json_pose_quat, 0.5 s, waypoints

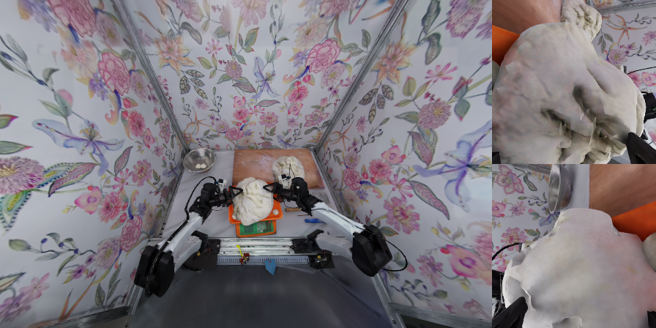R 252 -68 176, 38 84 -38, 2 -41 -91, 93. L 230 105 177, 40 -85 -33, 3 -35 94, 93. Camera -127 59 893, 63 0 -78, 0 -100 0
{"right": {"position": [0.252, -0.068, 0.176], "rotation": [0.532, -0.824, 0.098, -0.167], "gripper": 0.093}, "left": {"position": [0.230, 0.105, 0.177], "rotation": [0.556, 0.805, 0.131, 0.161], "gripper": 0.093}}

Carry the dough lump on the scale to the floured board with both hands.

{"right": {"position": [0.248, -0.048, 0.277], "rotation": [0.575, -0.796, 0.035, -0.187]}, "left": {"position": [0.236, 0.095, 0.281], "rotation": [0.584, 0.782, 0.078, 0.201]}}
